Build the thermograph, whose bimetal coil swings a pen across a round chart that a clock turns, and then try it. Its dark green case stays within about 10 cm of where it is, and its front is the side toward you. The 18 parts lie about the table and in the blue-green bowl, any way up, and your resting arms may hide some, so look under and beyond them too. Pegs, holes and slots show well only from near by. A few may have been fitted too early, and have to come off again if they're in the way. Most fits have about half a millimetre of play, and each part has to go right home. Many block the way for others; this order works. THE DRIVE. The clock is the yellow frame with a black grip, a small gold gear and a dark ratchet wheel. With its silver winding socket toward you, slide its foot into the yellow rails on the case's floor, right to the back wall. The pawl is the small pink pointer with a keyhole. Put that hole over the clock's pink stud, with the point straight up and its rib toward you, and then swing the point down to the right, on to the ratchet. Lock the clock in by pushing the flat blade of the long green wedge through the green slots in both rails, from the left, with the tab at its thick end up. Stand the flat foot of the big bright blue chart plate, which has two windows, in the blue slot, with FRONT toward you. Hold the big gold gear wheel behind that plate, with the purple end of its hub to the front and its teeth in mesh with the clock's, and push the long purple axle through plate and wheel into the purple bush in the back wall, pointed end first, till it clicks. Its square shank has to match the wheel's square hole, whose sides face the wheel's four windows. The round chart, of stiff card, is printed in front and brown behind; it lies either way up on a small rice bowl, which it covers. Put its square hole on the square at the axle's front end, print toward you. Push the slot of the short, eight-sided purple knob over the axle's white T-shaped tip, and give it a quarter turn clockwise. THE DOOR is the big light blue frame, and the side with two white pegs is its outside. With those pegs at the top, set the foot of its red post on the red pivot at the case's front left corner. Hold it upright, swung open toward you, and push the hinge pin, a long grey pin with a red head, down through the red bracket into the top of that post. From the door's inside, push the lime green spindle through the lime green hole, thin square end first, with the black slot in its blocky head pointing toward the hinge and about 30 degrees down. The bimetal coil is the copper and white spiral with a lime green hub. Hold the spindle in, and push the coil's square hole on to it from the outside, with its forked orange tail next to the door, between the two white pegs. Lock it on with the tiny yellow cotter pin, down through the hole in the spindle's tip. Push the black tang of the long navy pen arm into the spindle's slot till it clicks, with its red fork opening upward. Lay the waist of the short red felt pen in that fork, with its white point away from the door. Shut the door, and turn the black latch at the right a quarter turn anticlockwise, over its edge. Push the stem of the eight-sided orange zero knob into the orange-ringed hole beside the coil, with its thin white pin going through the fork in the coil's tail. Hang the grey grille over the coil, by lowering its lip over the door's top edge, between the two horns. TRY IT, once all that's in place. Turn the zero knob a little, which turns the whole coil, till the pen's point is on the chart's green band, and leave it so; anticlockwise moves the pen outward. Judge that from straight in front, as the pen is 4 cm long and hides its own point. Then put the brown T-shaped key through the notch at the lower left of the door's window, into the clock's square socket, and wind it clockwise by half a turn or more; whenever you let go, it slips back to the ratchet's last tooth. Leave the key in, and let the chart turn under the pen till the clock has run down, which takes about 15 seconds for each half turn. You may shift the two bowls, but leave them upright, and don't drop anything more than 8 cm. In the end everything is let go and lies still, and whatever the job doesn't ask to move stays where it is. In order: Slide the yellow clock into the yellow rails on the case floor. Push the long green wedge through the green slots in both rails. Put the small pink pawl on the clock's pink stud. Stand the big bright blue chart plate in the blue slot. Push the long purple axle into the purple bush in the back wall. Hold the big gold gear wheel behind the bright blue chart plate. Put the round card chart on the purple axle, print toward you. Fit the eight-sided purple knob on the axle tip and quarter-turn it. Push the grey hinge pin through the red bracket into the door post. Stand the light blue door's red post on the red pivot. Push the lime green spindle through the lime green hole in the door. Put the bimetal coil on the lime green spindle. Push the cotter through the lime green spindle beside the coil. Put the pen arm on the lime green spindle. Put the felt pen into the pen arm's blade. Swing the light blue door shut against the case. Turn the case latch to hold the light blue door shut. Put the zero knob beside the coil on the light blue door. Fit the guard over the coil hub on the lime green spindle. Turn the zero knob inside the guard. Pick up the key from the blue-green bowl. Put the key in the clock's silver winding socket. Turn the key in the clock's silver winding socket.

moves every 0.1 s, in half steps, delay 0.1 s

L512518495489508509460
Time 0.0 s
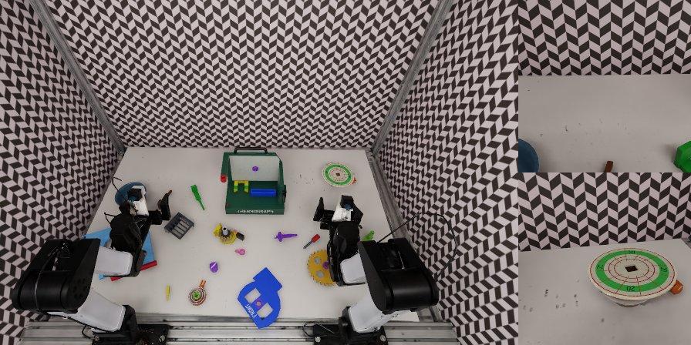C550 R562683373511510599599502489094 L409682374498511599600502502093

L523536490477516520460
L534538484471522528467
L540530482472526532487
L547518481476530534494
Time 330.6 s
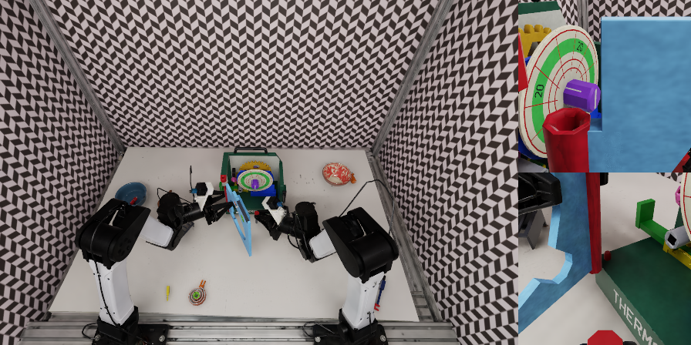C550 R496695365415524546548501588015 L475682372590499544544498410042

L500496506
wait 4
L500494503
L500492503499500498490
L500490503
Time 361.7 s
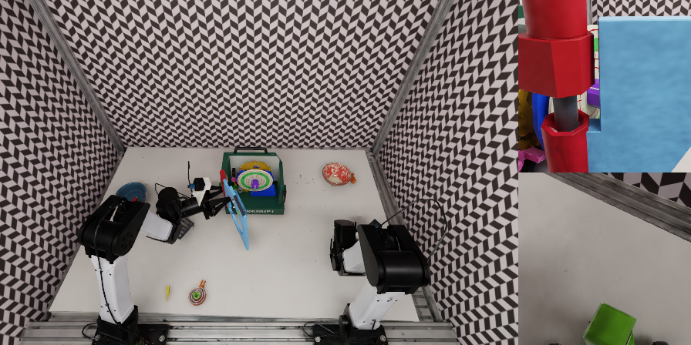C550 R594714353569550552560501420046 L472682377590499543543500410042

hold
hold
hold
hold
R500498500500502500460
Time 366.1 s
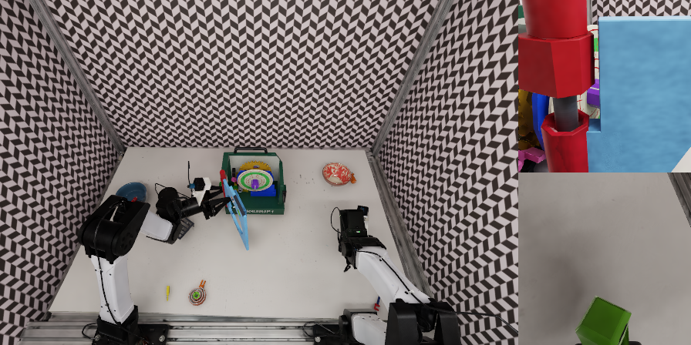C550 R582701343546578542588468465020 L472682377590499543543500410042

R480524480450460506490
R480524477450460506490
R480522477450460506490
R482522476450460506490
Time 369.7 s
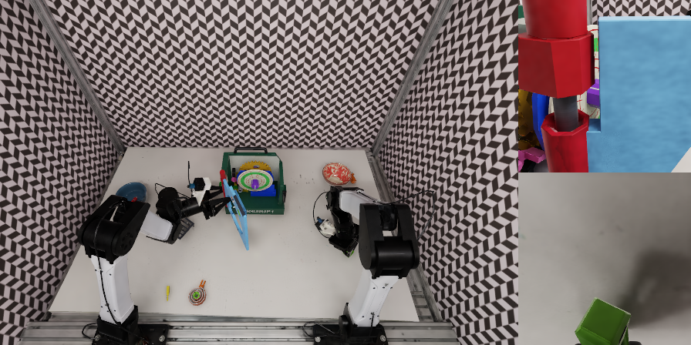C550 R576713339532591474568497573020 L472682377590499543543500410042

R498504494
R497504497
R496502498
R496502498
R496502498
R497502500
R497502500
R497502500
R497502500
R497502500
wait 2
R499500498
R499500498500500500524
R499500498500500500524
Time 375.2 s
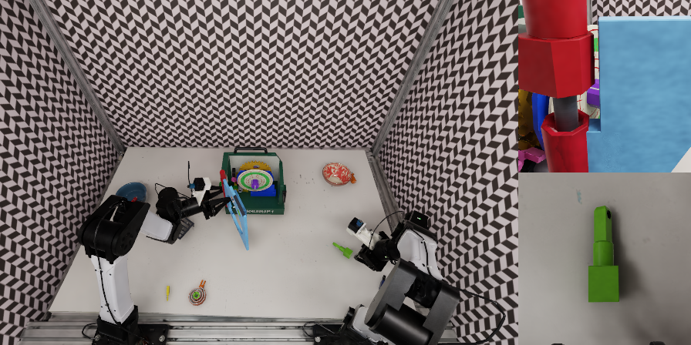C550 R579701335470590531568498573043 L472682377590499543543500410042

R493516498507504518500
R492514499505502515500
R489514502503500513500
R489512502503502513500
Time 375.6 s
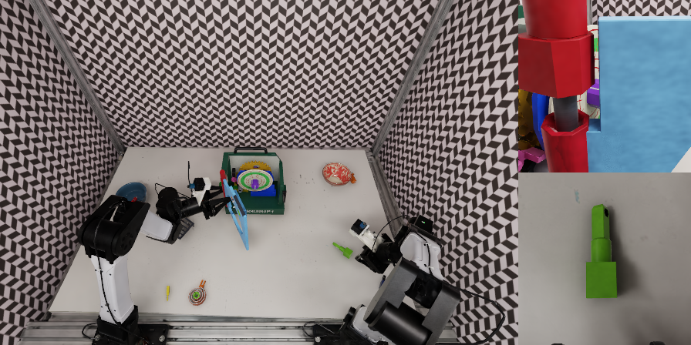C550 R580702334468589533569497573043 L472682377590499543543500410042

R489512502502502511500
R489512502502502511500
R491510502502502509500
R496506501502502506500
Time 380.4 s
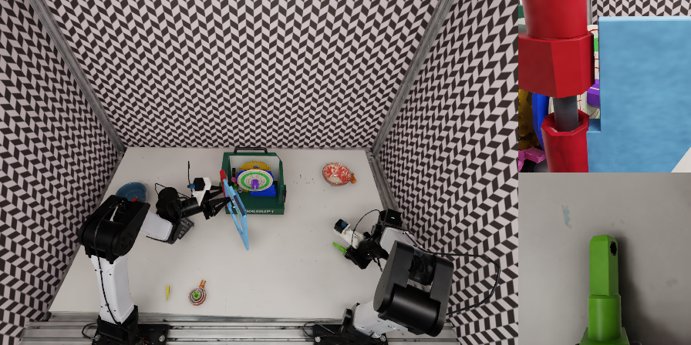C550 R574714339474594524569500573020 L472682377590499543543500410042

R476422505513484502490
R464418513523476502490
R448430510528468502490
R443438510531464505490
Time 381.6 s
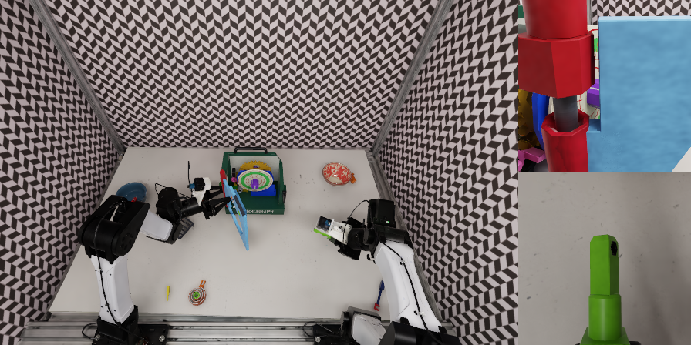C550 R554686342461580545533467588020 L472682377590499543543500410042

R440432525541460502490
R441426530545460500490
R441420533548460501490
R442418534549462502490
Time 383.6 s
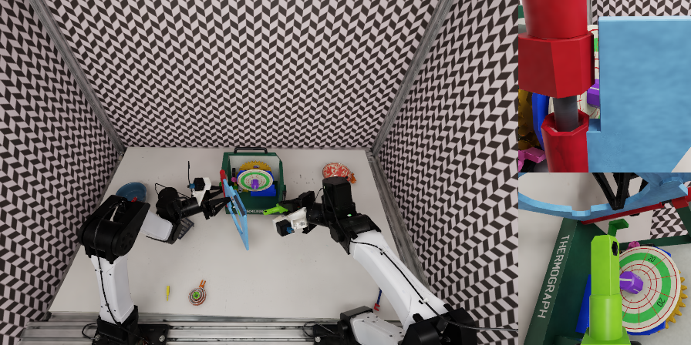C550 R515664354427550547480419555020 L472682377590499543543500410042

R473470524520490504490
R474468525520490504490
R477470522518490506490
R484470522517492504490
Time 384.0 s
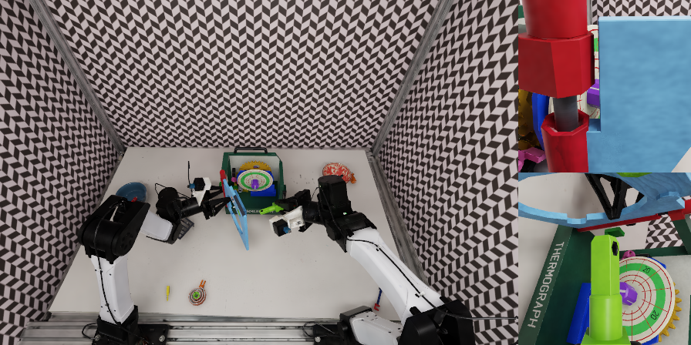C550 R512664355426549546478418552020 L472682377590499543543500410042

R486472517515494505490
R487472516514494504490
R487474516514494504490
R489474515512496505490
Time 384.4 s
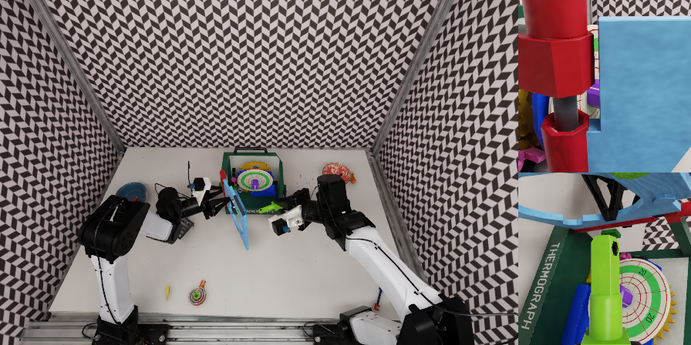C550 R511663355425548546477417550020 L472682377590499543543500410042

R491478513511496504490
R494486508507498502490
R497492505
hold
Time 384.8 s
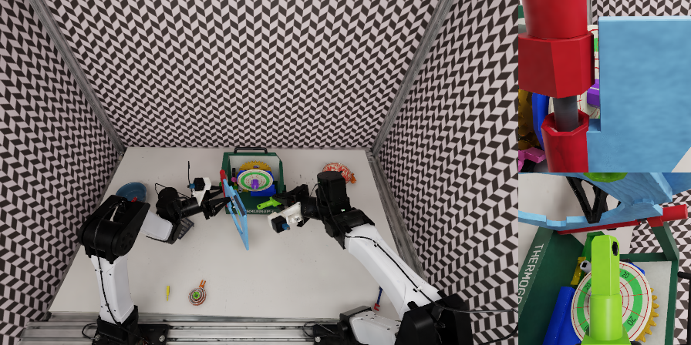C550 R510660357424545547478414546020 L472682377590499543543500410042

hold
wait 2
R489506499498500501490
R477510501
R477510501498500504490
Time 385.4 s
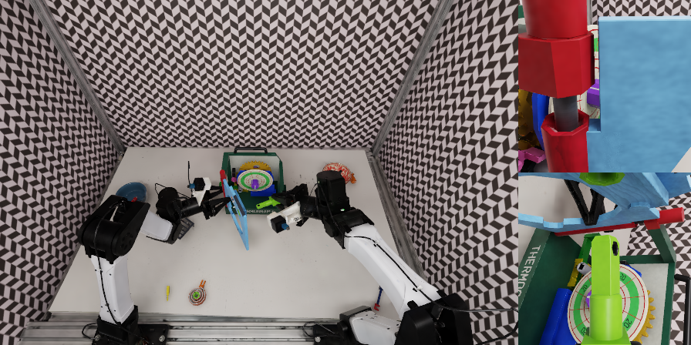C550 R509660357423544546477413545020 L472682377590499543543500410042

R483510502
R490512501496506501490
R490516498494506500490
R496520501493508498490
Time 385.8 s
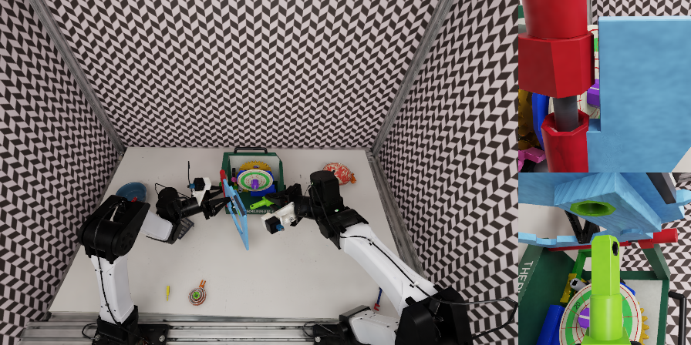C550 R504659356421542544478412543020 L472682377590499543543500410042

R497520500493508498490
R496520498493506498490
R495520494494506500490
R497520497493506498490
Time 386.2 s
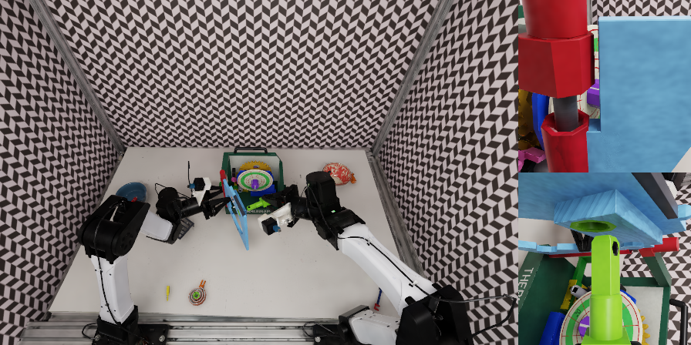C550 R502659356420542544477413543020 L472682377590499543543500410042

R503520500493508498490
R508522501493508498490
R508522501493508498490
R508520501493508498490
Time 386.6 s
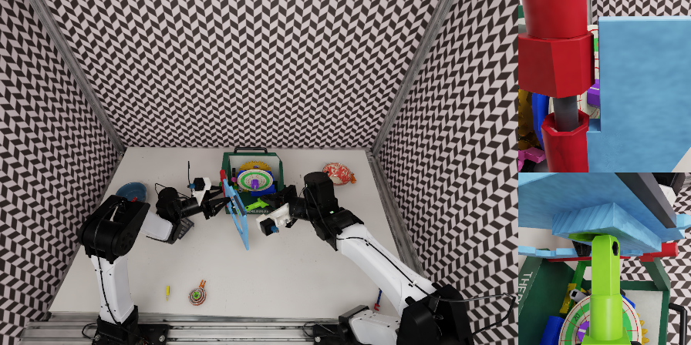C550 R501659355420542544477412543020 L472682377590499543543500410042

R508522501493508498490
R507518499496506498490
R504512499
hold
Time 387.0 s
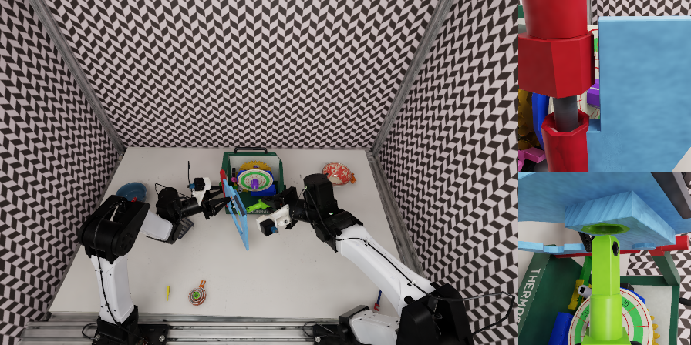C550 R502662355422544545478414546020 L472682377590499543543500410042

hold
R500496500
hold
hold
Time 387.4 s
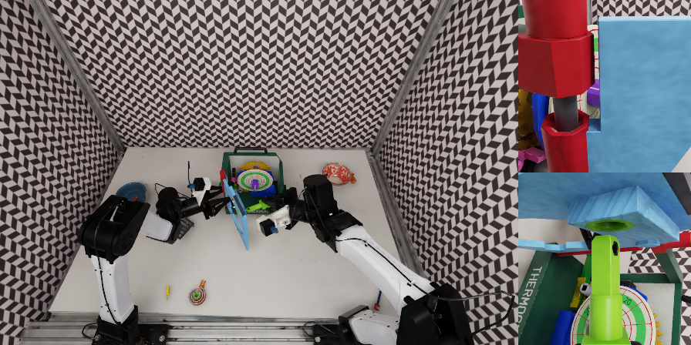C550 R502662355422544545478414546020 L472682377590499543543500410042

hold
R500498497
R497496497
R496494495
R493494495
R496496498
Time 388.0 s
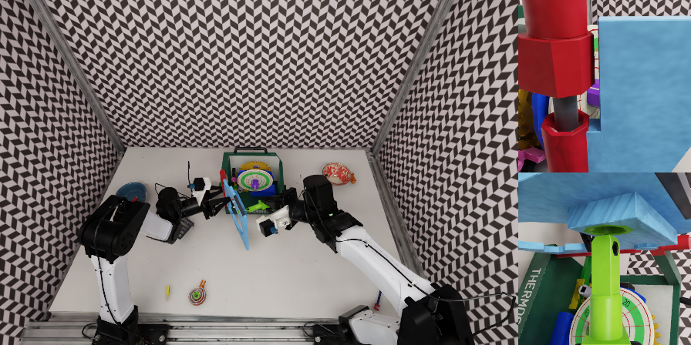C550 R502662355422543545478414545020 L472682377590499543543500410042

hold
hold
R498496501
R496496501
R496496501
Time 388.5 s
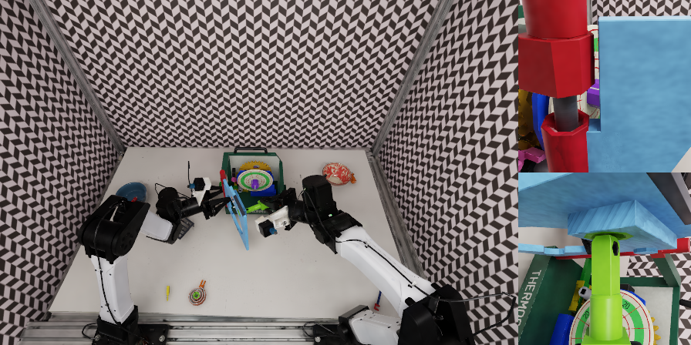C550 R501662355422544545478414545020 L472682377590499543543500410042

R492496499
R486496496
R482494494
R481496493
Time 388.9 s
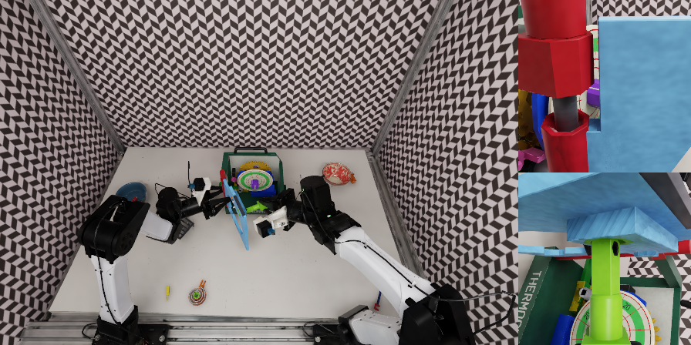C550 R500662354423544546478414546020 L472682377590499543543500410042

R483496493
R483496493
R482496492
R482496492
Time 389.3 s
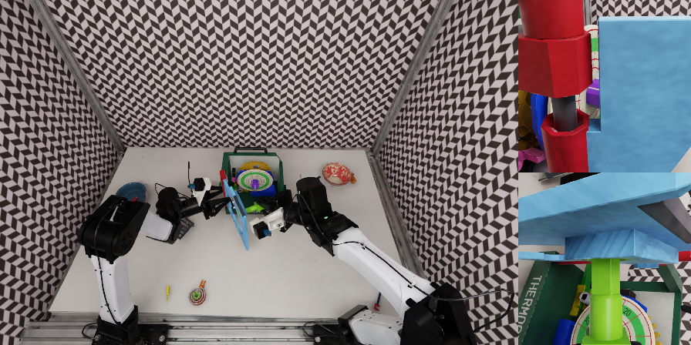C550 R498662353423544546478414546020 L472682377590499543543500410042

R486496493
R490496495
R493496495
R495496497
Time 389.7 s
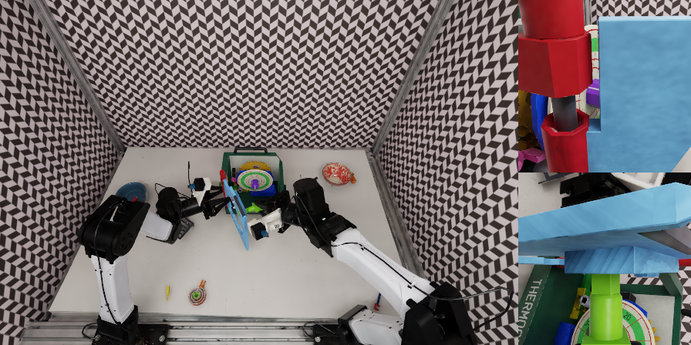C550 R497662353423544546478414546020 L472682377590499543543500410042

R495496497
R495496497
R495496497
R495496497
R495496497
R495496497
R495496497
R495496497
R495496497
R495496497
R495498497
R497498497
R497498497
R497498497
R497498497
R497498497
R497498497
hold
R497498497
hold
R493498495
R489498494
R485498492
R482498489
R481498490
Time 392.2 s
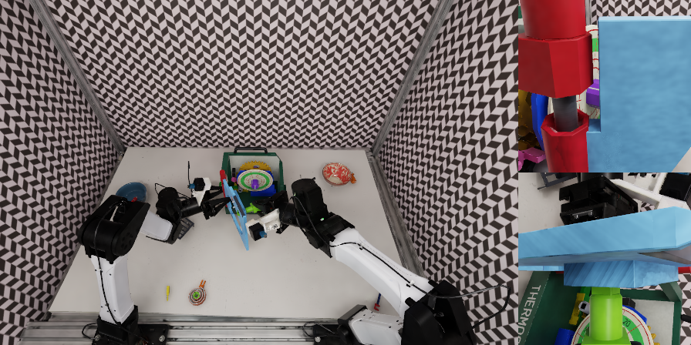C550 R496662352422544545478414546020 L472682377590499543543500410042

R480496489
R480498489
R475496487
R474496483500494500490
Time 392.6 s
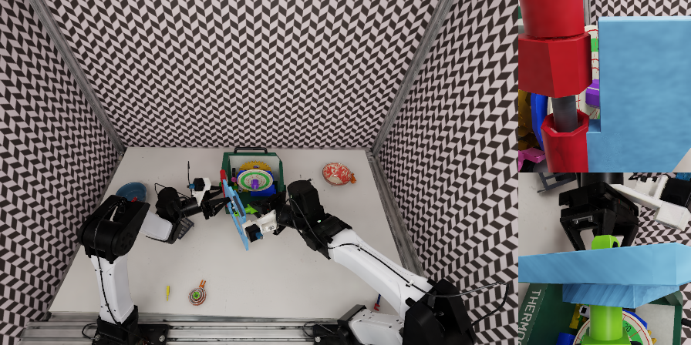C550 R493662351423544546478414546020 L472682377591499542542500409042

R480494483498492501490
R481492482498490501490
R480490477498488504490
R482490479500488503490
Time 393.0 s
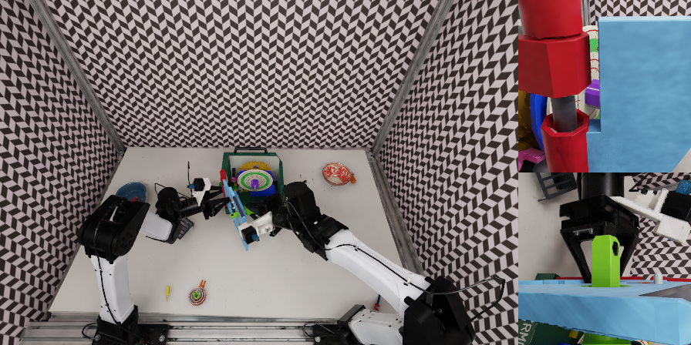C550 R491662350422544545478414546020 L472682377591499542542500409041

R484490479498490501490
R488492484498492501490
R492492488500494500490
R496494493500496500490
R500496497500500497490
R503496500
R502496499
R502496499
R502496499
R502496499
R502496499
R502496499
R502496499
R502496499
R495494491496500498490
R489492481492500499490
R487492482492500497490
R491492484492498494490
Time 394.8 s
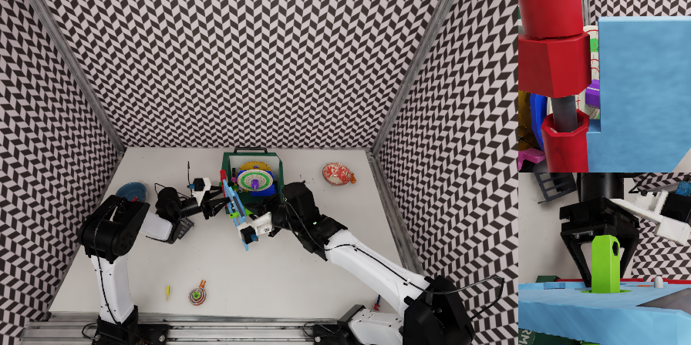C550 R491662350422544545479414547020 L472682377591499542542500409041

R493492485496494493490
R491490487500492494490
R491492487504490499490
R491492487508488503490
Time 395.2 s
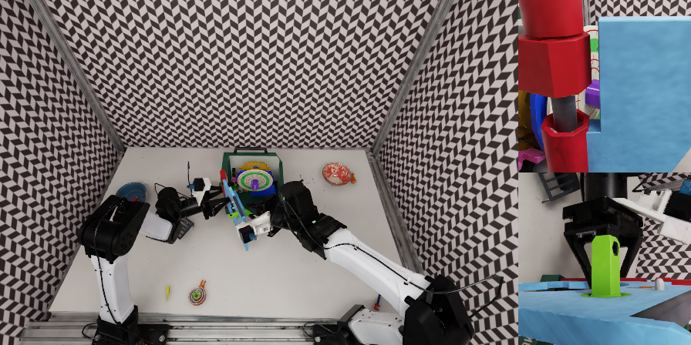C550 R490662350424546545478416549020 L472682377591499542542500409041

R491492487511488506490
R490494485513490509490
R491494484512492508490
R491492484511492504490
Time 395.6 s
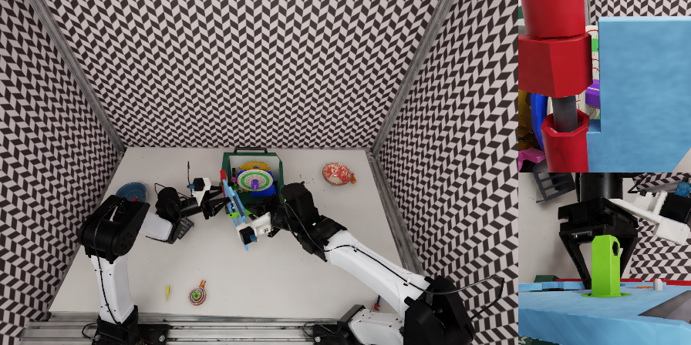C550 R490662350422543546479413545020 L472682377591499542542500409041

R490492482507494499490
R490490482506496495490
R490492482500496494490
R490492482496496495490
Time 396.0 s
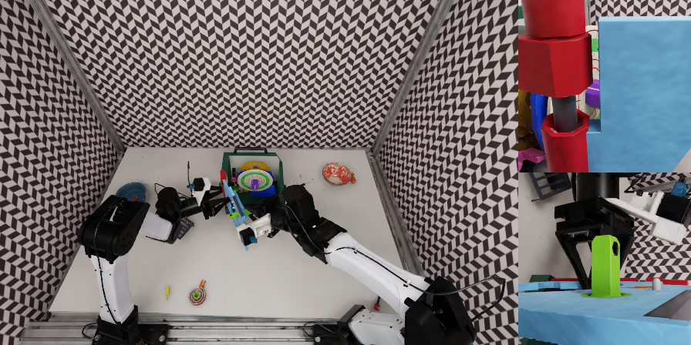C550 R490662350423542548480412544020 L472682377591499542542500409041

R489492481493490498490
R486492481494486500490
R483492478496484501490
R481490474494484502490
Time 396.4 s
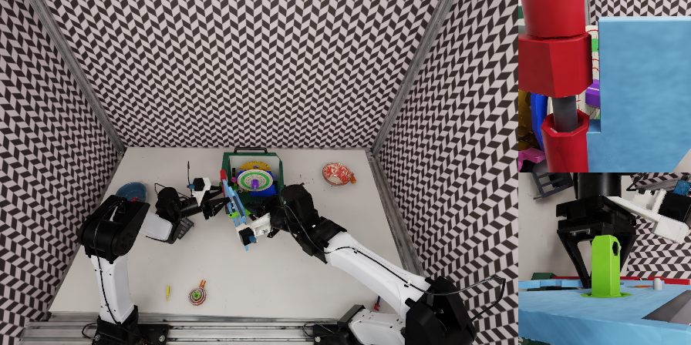C550 R490662350423543548479413545020 L472682377591499542542500409041

R482492476494484502490
R482490476494484502490
R486492481496486501490
R490494485496490501490
R494494490497492500490
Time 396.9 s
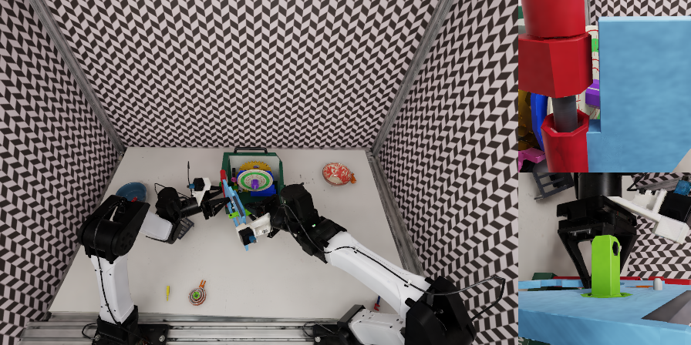C550 R490662350423543548479413545020 L472682377591499542542500409041

R498496494497494500490
R502498499497498497490
R504498499
R504498499
R504498499
R503498500
R504498499
R504498499
R504498499
R504498499
R503498500
L500500500500500500514
R501500502 L500500500500500500512
L500500500500500500511
R504498505 L503488492514504501500
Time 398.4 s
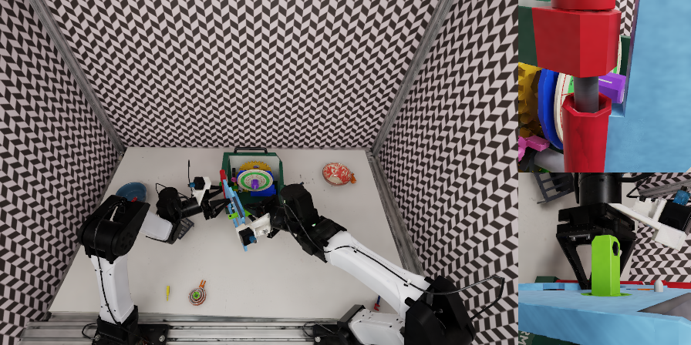C550 R490662349423544546478414546020 L472684378590502544544493411053

R505498506 L503482492520506501500
R505498506 L503482492520506501500
R505498506 L503482492518506500500
R505498506 L505484493516506500500
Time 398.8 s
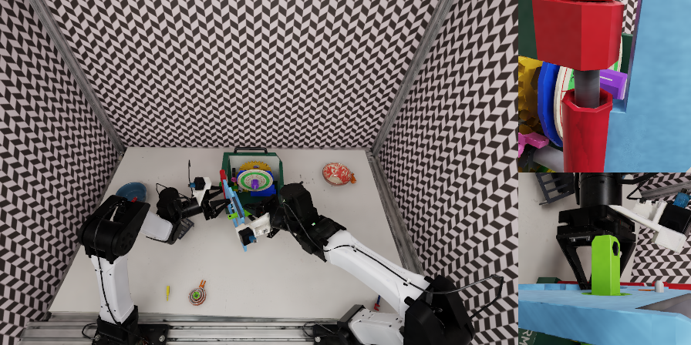C550 R490662349423544545478414546020 L472684377589501545545494411053

R505498506 L503488495511504501500
R504498505 L503494495506504500500
R504498505 L502496496
R504498505
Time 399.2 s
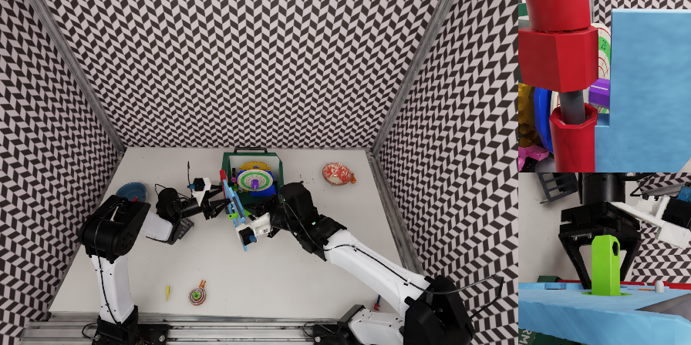C550 R490662349423545545477414546020 L472682377590499544544499410053

R504498505
R503498503
R503498503
R503498503
R503498503
R503498503
R503498503
R503498503
R503498503
R503498503
R503498503
R503498503
R503498503
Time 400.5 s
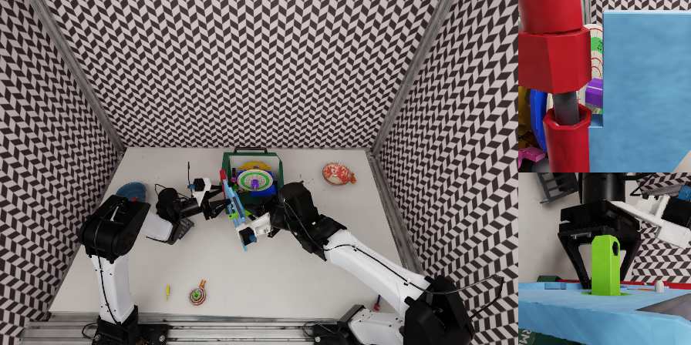C550 R490662349423545545477414546020 L472682377590499543543499410053

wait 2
L488496489503504500500
L476492476504508502500
L455512470497504505500
L441524469491500508500
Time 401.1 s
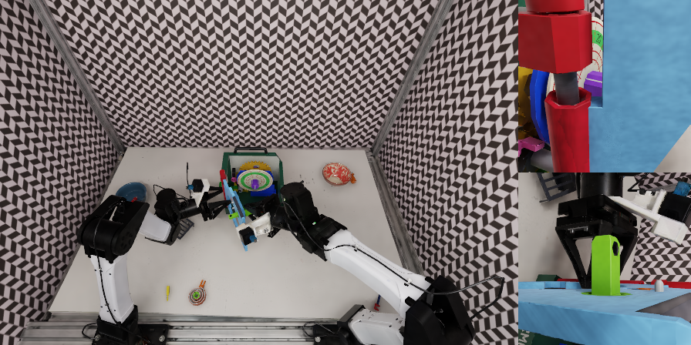C550 R490662349423545546477414546020 L470684375591500542542498409053

L447528475489498509500
L451530458479496516522
L455528441471494522522
L462516422470492529512
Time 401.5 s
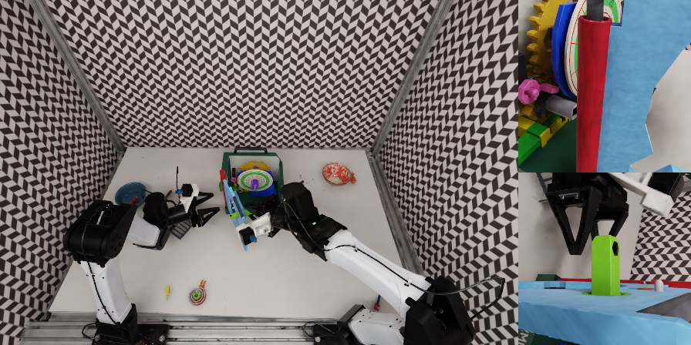C550 R490662349423545546477414546020 L461688371589509545546491412068

L466512418468490533500
L471520414463488537500
L471530411457488539500
L474536409454486542500
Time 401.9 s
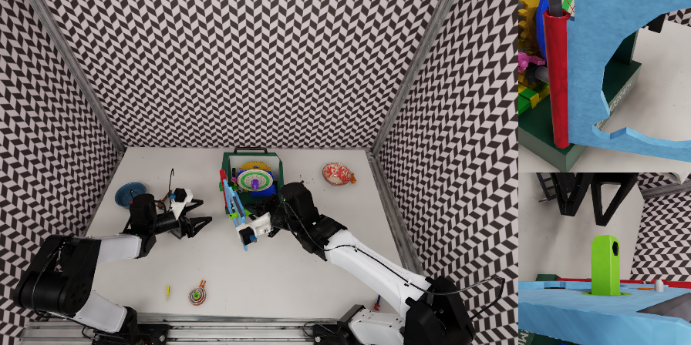C550 R490662349423545546477414546020 L456683359584525548552489415074

L473540407452486542500
L473538407453486543500
L469528413454484542500
L470516420460484542500
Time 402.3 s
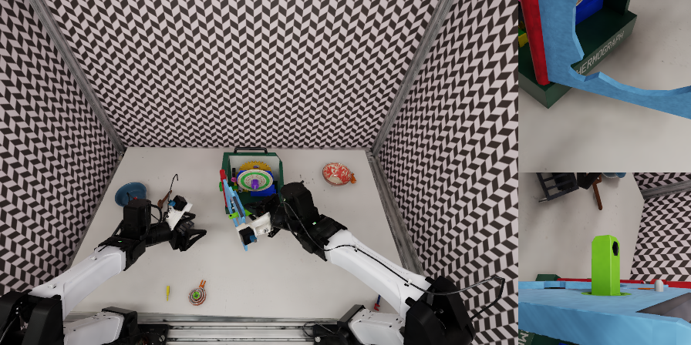C550 R490662349423545546477414546020 L452683346574548547560484422074

L469508424463482540500
L471510427463480540500
L471512430463478540500
L476514433465478539500
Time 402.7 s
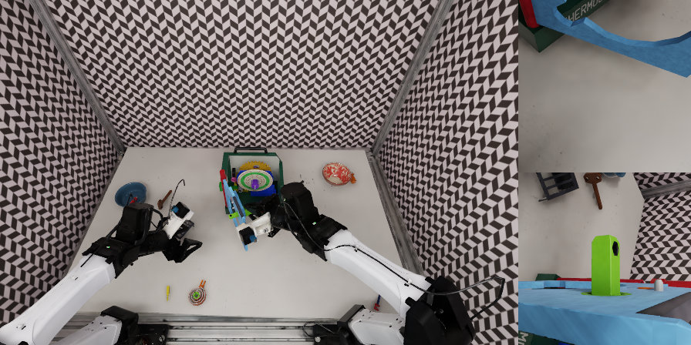C550 R490662349423545546477414546020 L450682336560567543568485428074

L476516436466476537500
L480518438466476537500
L483518441466476537500
L487518442468476536500
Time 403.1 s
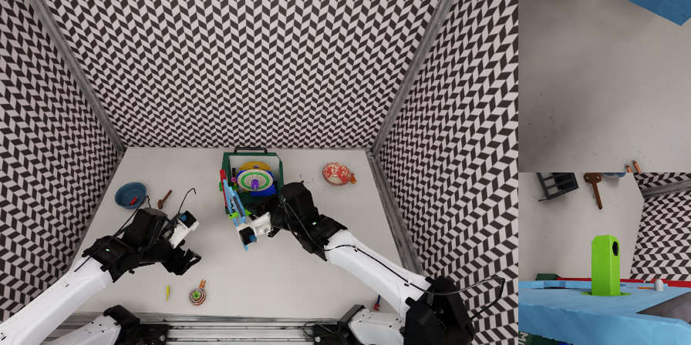C550 R490662350423545546477414546020 L450683325545582534574487434074

L488522444466476537500
L488522444466476537500
L490520443468476536500
L494518447471480533500
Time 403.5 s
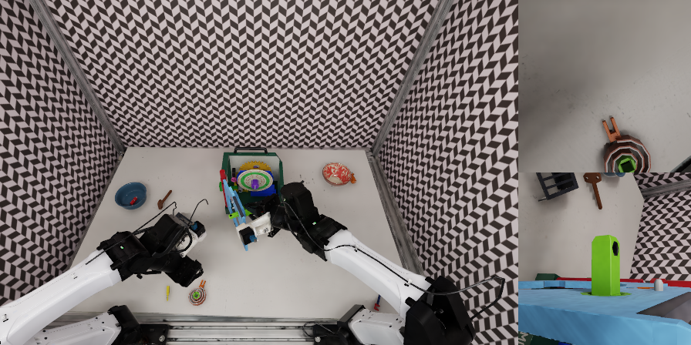C550 R490662350423545546477414546020 L452686316529593521580489441074

L499514453475486532500
L497508469483488523500
L495506473486488520500
L491506474487488519500
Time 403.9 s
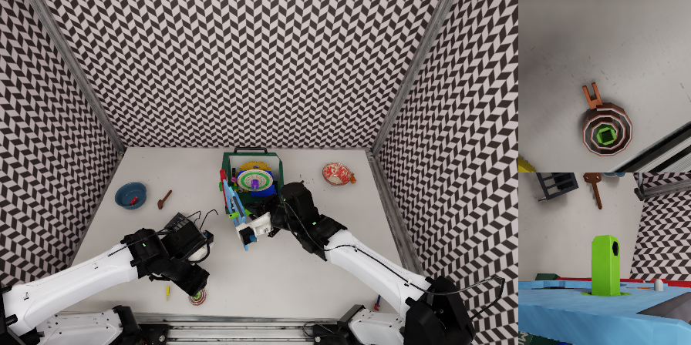C550 R490662350423545546477414546020 L454689309516598510583492445074

L492506475486490520500
L493506477487492519500
L491502484490494516500
L493502482492496515500
